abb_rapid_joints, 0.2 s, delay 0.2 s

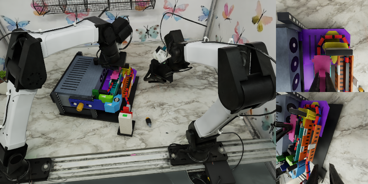R joints 11 75 47 -32 -30 21, 283 -164 136, 32 58 -75, 6 -80 -60, 21. L joints -47 124 113 -62 -11 -31, 354 -35 142, 34 -8 -94, -26 -96 -1, 10. Camera -307 -70 685, 69 -6 -72, -10 -100 -1
T_ROB_R: MoveAbsJ [10.5,75.2,46.5,-32.4,-30.0,21.3], vmax, fine, tool0;
T_ROB_R: g_MoveTo 21.3;
T_ROB_L: MoveAbsJ [-47.3,123.7,113.0,-62.1,-11.1,-31.1], vmax, fine, tool0;
T_ROB_L: g_MoveTo 9.8;

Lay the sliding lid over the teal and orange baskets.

T_ROB_R: MoveAbsJ [10.5,75.2,46.5,-32.5,-30.0,21.3], vmax, fine, tool0;
T_ROB_R: g_MoveTo 21.0;
T_ROB_L: MoveAbsJ [-47.4,123.4,110.6,-60.6,-10.9,-31.3], vmax, fine, tool0;
T_ROB_L: g_MoveTo 0.0;
